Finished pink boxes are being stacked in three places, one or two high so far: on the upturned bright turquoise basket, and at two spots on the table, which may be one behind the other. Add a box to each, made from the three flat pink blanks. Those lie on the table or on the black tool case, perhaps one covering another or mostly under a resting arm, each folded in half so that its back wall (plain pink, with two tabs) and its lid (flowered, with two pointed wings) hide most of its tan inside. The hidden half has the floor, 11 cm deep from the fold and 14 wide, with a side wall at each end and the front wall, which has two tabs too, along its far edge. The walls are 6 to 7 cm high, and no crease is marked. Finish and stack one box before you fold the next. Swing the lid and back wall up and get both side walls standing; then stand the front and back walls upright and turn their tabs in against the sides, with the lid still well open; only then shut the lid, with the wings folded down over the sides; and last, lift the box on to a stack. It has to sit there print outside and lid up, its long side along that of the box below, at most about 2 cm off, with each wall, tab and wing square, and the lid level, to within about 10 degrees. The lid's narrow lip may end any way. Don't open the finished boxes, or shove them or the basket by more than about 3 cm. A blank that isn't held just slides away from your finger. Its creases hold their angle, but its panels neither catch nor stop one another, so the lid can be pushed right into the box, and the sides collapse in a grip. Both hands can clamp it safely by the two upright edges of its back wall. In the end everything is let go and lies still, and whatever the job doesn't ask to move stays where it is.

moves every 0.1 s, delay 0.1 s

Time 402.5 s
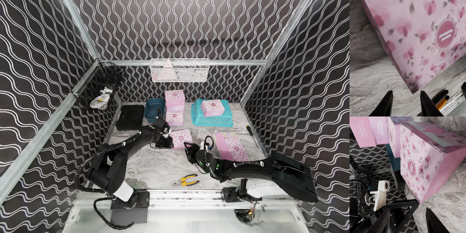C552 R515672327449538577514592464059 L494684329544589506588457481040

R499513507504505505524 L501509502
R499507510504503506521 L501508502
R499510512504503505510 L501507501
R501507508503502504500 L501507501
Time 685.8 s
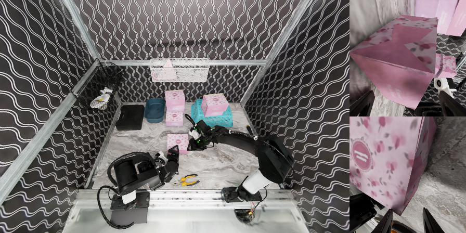C552 R525685327454589500587545521040 L505688326534530589500405532093

R512500498
R511501498
R509501498
R508501498499500497500
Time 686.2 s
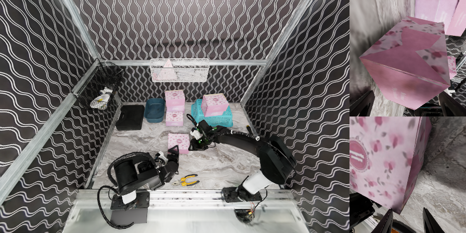C552 R527685327454589500587545521040 L505688326534530589500405532093

R507500498499500497500
R507500498499500497500
R507501498499500497500
R507500498499500497500
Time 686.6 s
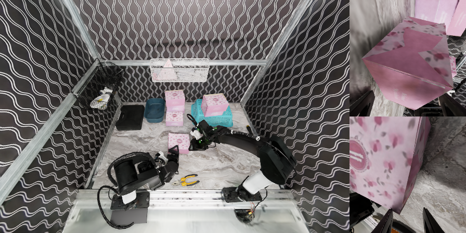C552 R527685327454589500587545521040 L505688326534530589500405532093

R505501498
R504500499
hold
hold
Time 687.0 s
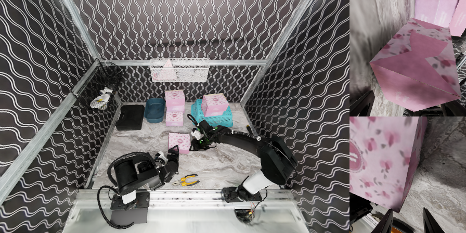C552 R528685326455589499587544521040 L505688326534530589500405532093

hold
R500500502
R499500502
R499500502
R500500503 L500501501
R500500503 L500501503
R501500503 L501501505
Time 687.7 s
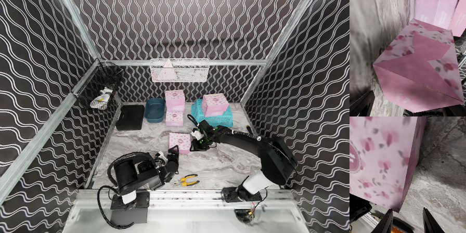C552 R529685326456590499588543521040 L505688326534530589501405532093

R500500503 L501500507
R500500502 L501500510
R500500502 L501500511
R500500502 L502501508
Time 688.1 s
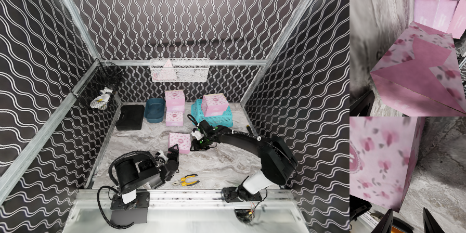C552 R529685326456590499588543521040 L505688328532530590499405532093

R499500502 L503501507
R499500502 L503501506
L503501506
L503500506
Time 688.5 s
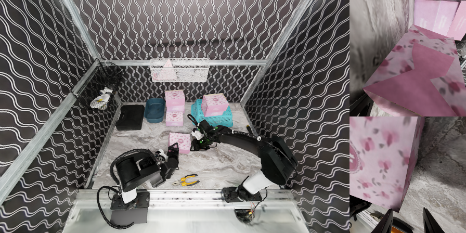C552 R529685326456590499588543521040 L505688331532530590500405532093

L503499507
L502499506
L502499505
L502500502
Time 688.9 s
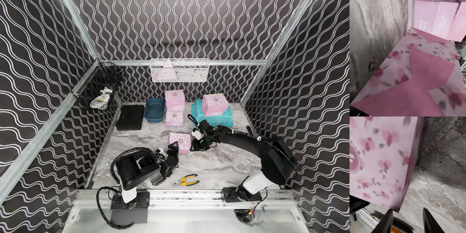C552 R529685326456590499588543521040 L504688333532530590499405532093

L503500501
L503500501
L503500501
L503499501
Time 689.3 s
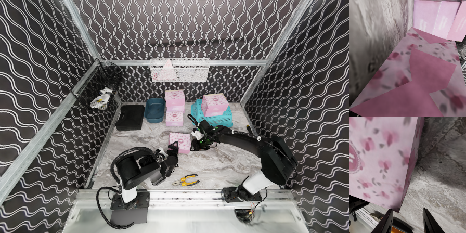C552 R529685326456590499588543521040 L505688333532531590500405532093

L502499501
hold
hold
hold
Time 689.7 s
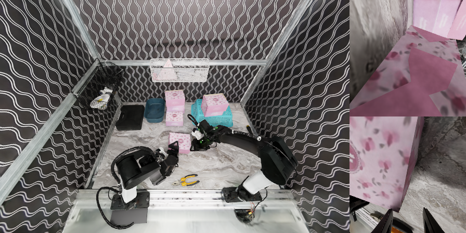C552 R529685326457590499588543521040 L505688333534530589500405532093

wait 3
R500499499
R500497499
R500493498
R501488497
R503478496
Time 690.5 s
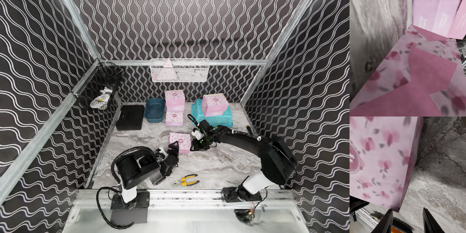C552 R530685326457590499588542520040 L505688333534530589500405532093

R504467495
R509459497499503504500
R513455500499506506500
R510462499499506506500
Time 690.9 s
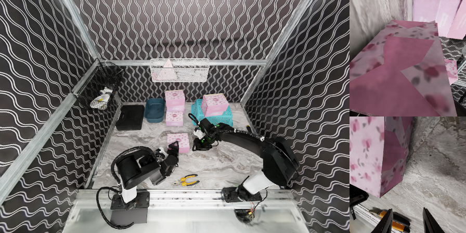C552 R534682326462592498591538517040 L505688333534530589501405532093

R510473499499503506500 L500498500500499500500
R509482498500500506500 L500497500501499500500
R508485499501499507500 L500496500
R506485500502498508500 L499496499
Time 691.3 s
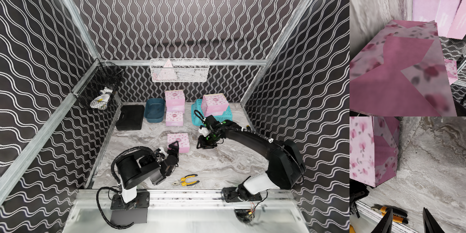C552 R540678327463593498592537511040 L505688333534530589500405532093

R500486496502498508500 L499496499
R496487494501497508500 L499493499504499500491
R493487494501497508500 L500490498506499500491
R492486495501497508500 L500490498506499500494
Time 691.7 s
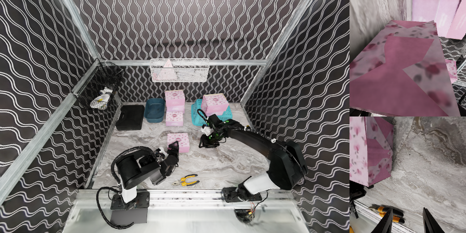C552 R543678328463593499592537511040 L505687334534529590500405531087

R492486496501498508500 L498496496506499501493
R492486496501498508500 L498502494505500501493
R491486496501499508500 L498505492505500501500
R491486496501499508500 L498502493504500501500
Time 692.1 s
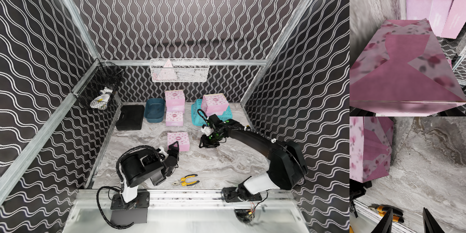C552 R543677328463593499592537512040 L505687334533525591500404526078

R492488496501499507500 L498497495504499500500
R494491497501499505500 L498494497503499499500
R496497498 L498497497
L498500496
